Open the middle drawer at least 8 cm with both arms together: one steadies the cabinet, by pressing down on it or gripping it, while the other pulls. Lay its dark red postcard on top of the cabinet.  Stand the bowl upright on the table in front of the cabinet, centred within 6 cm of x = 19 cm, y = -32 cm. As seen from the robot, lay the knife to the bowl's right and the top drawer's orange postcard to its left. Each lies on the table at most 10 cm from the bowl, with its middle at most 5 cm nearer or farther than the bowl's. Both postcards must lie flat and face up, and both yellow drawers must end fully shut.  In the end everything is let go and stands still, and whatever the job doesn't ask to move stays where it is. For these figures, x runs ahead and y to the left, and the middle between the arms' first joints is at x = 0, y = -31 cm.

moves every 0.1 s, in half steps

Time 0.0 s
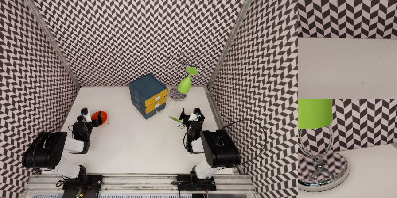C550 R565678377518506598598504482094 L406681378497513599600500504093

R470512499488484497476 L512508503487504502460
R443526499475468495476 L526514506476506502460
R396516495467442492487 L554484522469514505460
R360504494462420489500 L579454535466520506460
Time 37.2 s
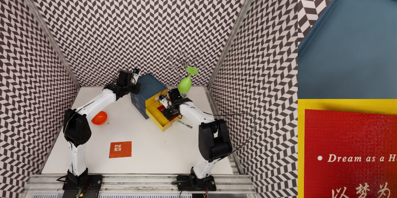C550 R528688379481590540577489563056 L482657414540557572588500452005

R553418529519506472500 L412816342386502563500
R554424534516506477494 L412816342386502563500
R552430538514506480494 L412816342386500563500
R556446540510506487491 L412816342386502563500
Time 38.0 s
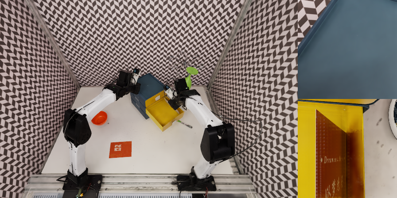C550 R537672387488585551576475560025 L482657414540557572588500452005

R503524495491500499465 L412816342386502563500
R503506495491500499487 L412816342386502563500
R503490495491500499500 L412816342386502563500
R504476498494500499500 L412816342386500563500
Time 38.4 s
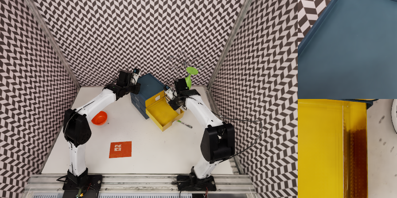C550 R537671386488586549576476560000 L482657414540557572588500452005

R501464505 L412816342386502563500
R503476506 L412816342386502563500
R504492505 L412816342386502563500
R504508500 L412816342386502563500
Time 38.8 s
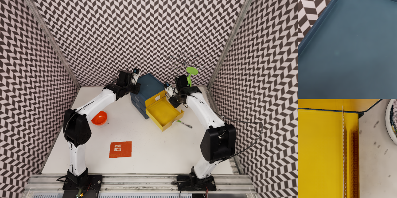C550 R537666386488585550576475560001 L482657414540557572588500452005

R503510502 L412816342386502563500
R504508505 L412816342386502563500
R503504506 L412816342386502563500
R504500505 L412816342386500563500
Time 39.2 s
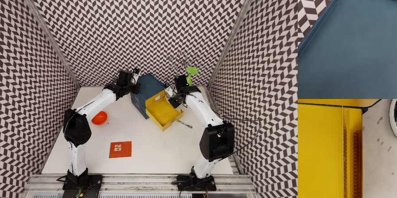C550 R537668386488587548576477561001 L482657414540557572588500452005

R502496504 L412816342386502563500
R503496502 L412816342386502563500
R503498502 L412816342386502563500
L412816342386502563500
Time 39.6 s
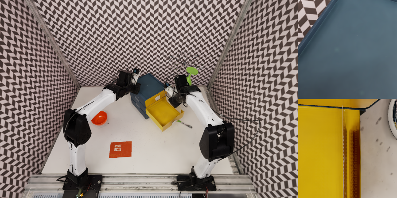C550 R537667386488587548576477561001 L482657414540557572588500452005

L412816342386502563500
L412816342386500563500
L412816342386502563500
R498484487503490499500 L438724389420500546500
R496466475505482499500 L465634438453500525500
R490426457514464496500 L483558469476500514500
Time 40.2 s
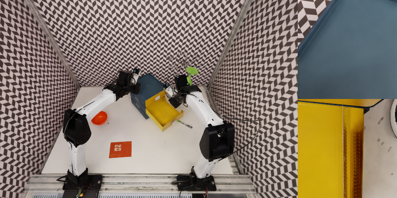C550 R537667385487587547573476564001 L482657414540557572588500452005

R487382444523452497500 L502490501499500502500
R478356447535438495500 L495482493494500503500
R470354457543428493500 L488476486491500504500
R465386473548420489500 L472466477491498504500
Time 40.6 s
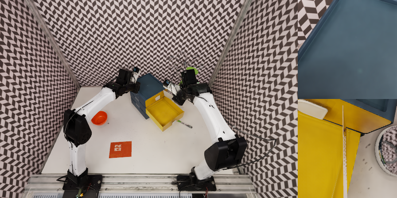C550 R535646380475578557552462576001 L481654413539559570588499452005

R460414486548414486500 L458462469489498503500
R452432502549412484500 L426468452486494501540
R444428516554414487500 L399462436485490498540
R426440540554420490500 L361456421483486497522
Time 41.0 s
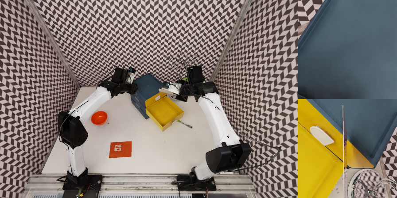C550 R530636381457568559517442580001 L473653407537566566588496453044

R414462559551428493500 L345464412480484498500
R393494583545434494500 L346478407475484499500
R378510598542438495500 L351494403472484500500
R365516599540442498500 L355514403469486501500
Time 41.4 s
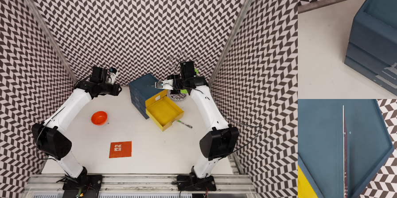C550 R517639395443561555491429570001 L448647395531571563593491464044

R369516597538448499500 L358528403468486500500
R396518578531462502500 L362548407468486500500
R417520563523474504500 L368564413468486500500
R447524531514484504500 L378586419467486501500
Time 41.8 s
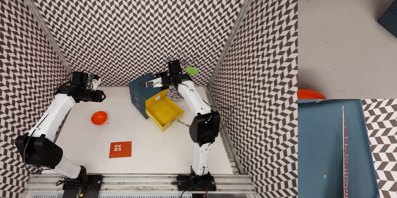C550 R504645409434555551480421558001 L425654384525580554596485478044

R462526513507490504500 L387598427467486501500
R473522498501492503500 L394606431468486500500
R478520494498494503500 L398606433469484501500
R479518492498494503500 L411592438474486501500
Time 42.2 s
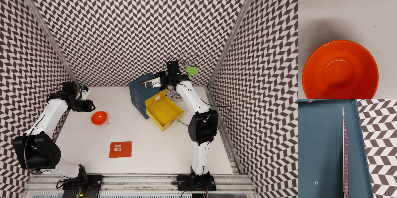C550 R502646411434553552479420556001 L407671375519589541598483493044

R479518492498494503500 L423582446477490500500
R479522492498494503540 L444562460484494500500
R480526491496494502540 L460552470485496498500
R483526490496496502535 L481536477489500498500
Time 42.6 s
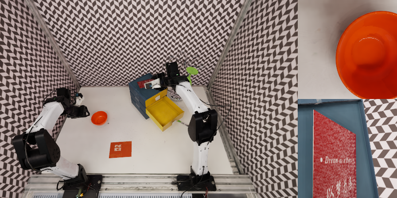C550 R501649410433554551479420556042 L397680370516592535598482501044

R486520492499496502511 L491522483494502499500
R488514493499496502506 L497516485
R487504495 L497514485
R487498495 L497514485
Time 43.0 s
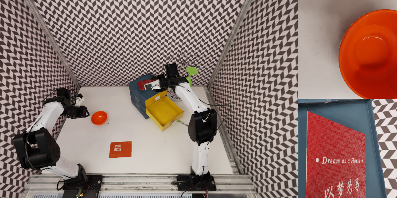C550 R501651410433555551478421557050 L397681370516593534598483500044

R487498495 L497514485
R487498495 L498510487
R487498495 L500504493
R490500494 L500500496
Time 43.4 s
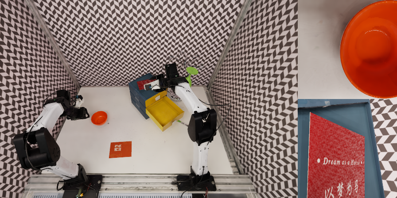C550 R500651410432554550478420556050 L397682369517593532598482500044

R493502496 L502498497
L501496498
L501496498
L501496498
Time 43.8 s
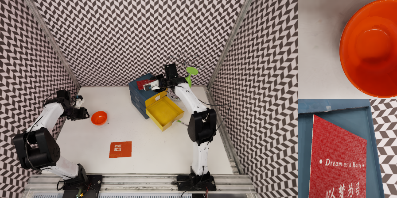C550 R499651410432554550478420556050 L397683369517593532598482500044

L500496500
L501496498
L501496498
L501496498
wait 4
R511504474484502495500
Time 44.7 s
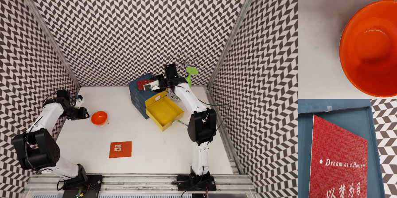C550 R499651410432554549478421557050 L397682369517593533598482500044

R518510450470502492500
R534494430461512500500
R547466421463522508500
R577448401462542529500
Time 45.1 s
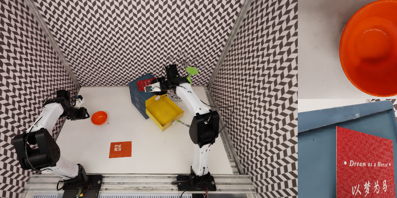C550 R502652400434561543481431570050 L397682368517593533598482500044

R600440389462558545500
R620456383461568554500
R622462391465572556500
R608500394463568555520
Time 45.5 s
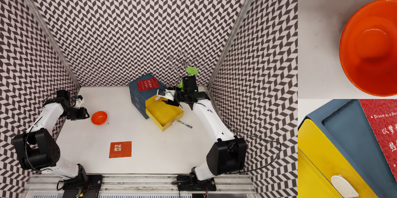C550 R521648378437556553521446582054 L397682368517593533598482500044

R599534398460564553520
R589568404460558548511
R584582408459554546500
R577586420464552542500
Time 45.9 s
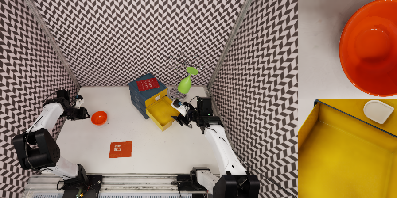C550 R536661359443556560556473578069 L397682368517593532598482500044

R574586430470550540500
R551584460478542533500
R532584489485534526500
R507568523495524520500
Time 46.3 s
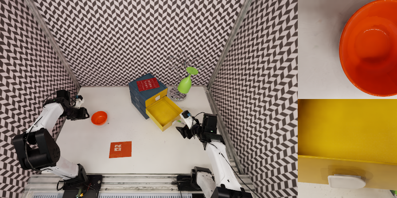C550 R544678350448557564575495566069 L397682368517593532598482500044

R496554542503520515500
R476520572514516515500
R460492592526512515500
R445472614534512518500
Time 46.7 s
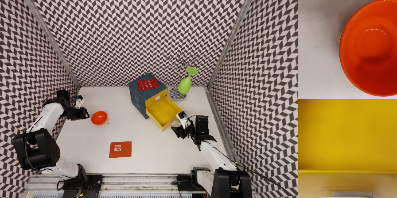C550 R537687357445553565577502564069 L397682368517593532598482500044

R438462626537512520500
R433462630539512521500
R432456632541512522500
R429446637543512521500
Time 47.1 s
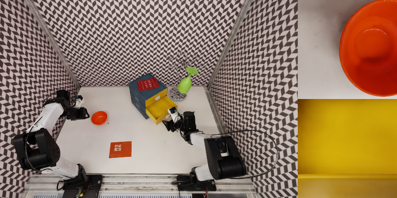C550 R525692371441544568577504564069 L397682368517593532598482500044

R429444637542510523500
R437450623535510516500
R446458608526510511500
R463458583521508508500
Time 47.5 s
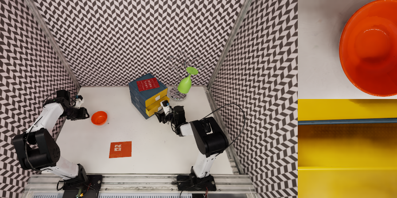C550 R513690387439533572577503564069 L397682368517593532598482500044

R473466565516508505500
R488476544512506503500
R496482530509506501500
R502484524508506502500
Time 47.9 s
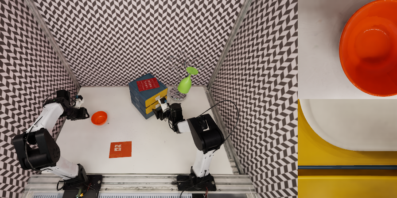C550 R510689391438530573577502564069 L397682368517593532598482500044

R503484523508506502500
R503484523506506501500
R503484523507506500500
R502486520507506500500
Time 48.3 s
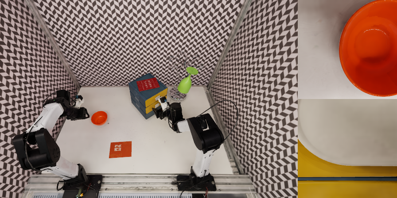C550 R510687392439529574578501563069 L397682368517593532598482500044

R502492513504504500500
R501496505
R500496504
R501496503
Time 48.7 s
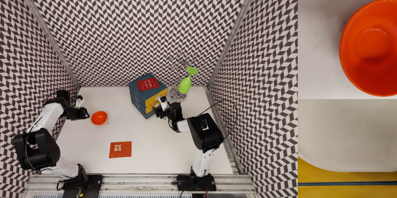C550 R511687393440528575578501562069 L397682368517593532598482500044

R499496502
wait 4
R514508480494496494500
R528518461488492488500
R559522430477490480500
R590526402466488471500
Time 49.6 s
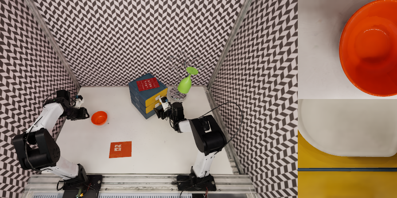C550 R515686390441532574578499563069 L397682368517593532598482500044

R590530409463488469473
R572540421461488468473
R551560428455484466485
R547558432452484467500
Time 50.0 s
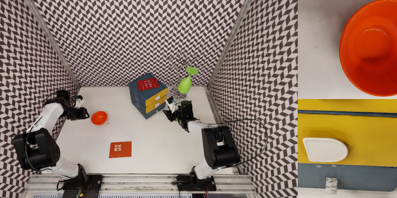C550 R525686384444547569576495565043 L397682368517593532598482500044

R553540438455484466500
R554532436456484465500
R555534430451484462500
R559540423447484460500
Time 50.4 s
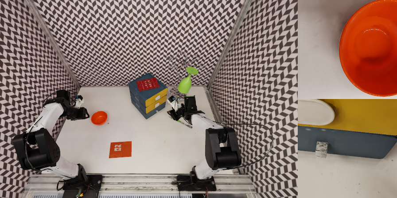C550 R533686381451567557571493570043 L397682368517593532598482500044

R579542412434482447500
R600548401422480436500
R610550400414478429500
R612548392411478427500
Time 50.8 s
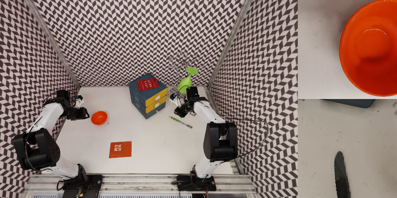C550 R546686380472589536564489576043 L397682368517593532598482500044

R601544395417482435500
R593534401426484445500
R571526414440488460500
R552518431453492473500
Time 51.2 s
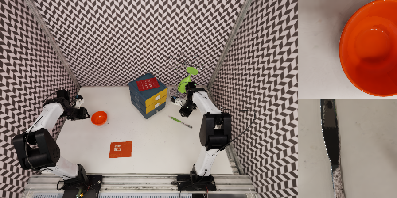C550 R557689377495599513557492581043 L397682368517593532598482500044

R533514436462494485500
R521512440470496492500
R515510444474498496500
R512510449478498499500
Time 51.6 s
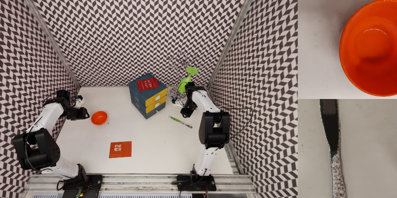C550 R559689375500600509556493582043 L397682368517593532598482500044

R509510449477498500500
R509510449477498500500
R508508454478500501500
R506508462483500502500
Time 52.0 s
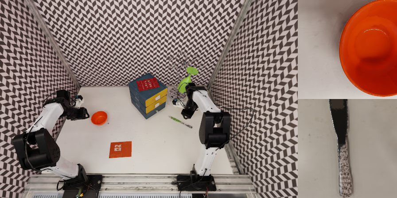C550 R560689373500600504556496583043 L397682368517593532598482500044

R501508470487500502500
R498506480492500502500
R495506488
R497504494
